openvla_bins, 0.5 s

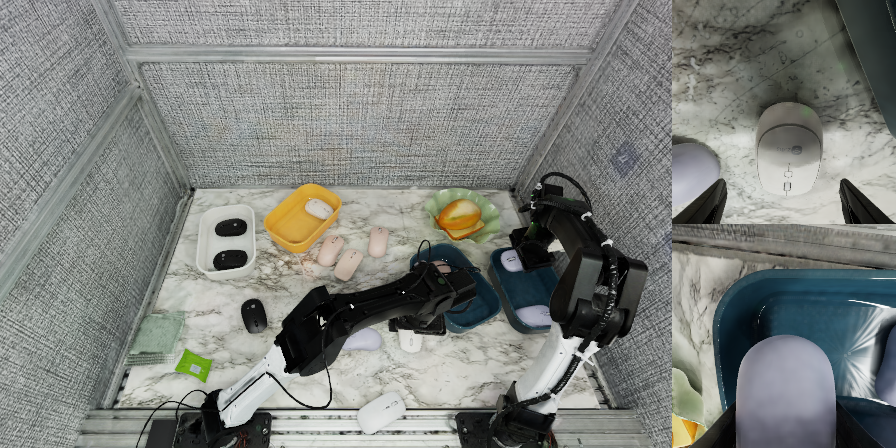R 503 96 938, 15 51 85, 13 84 -53, 58. L 186 251 855, 0 52 85, 100 6 -4, 79. Camera 881, 1 -63 -77

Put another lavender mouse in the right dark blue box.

130 128 129 128 128 129 108 130 129 128 128 128 129 218
